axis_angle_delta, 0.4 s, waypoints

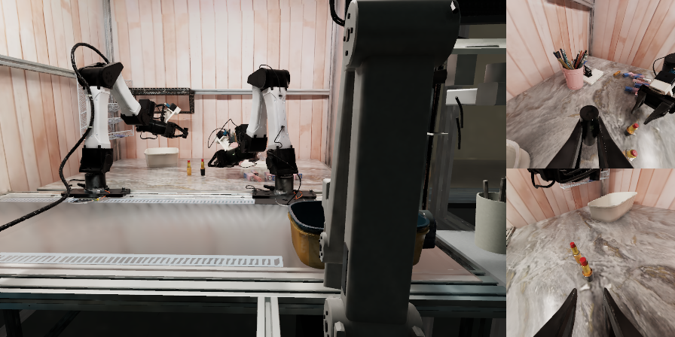R 296 -33 53, 41 83 -37, 86 -49 -14, 37. L 405 110 169, 44 -86 -26, -88 -46 5, 19. Camera -974 -237 278, 98 3 -19, 3 -100 0

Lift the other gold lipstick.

right position: 2.3 -7.1 4.8; rotation: 0.29 0.61 -0.74 30.1; gripper: 3.8
left position: 7.7 6.6 -2.1; rotation: 0.42 0.25 0.87 23.1; gripper: 0.0
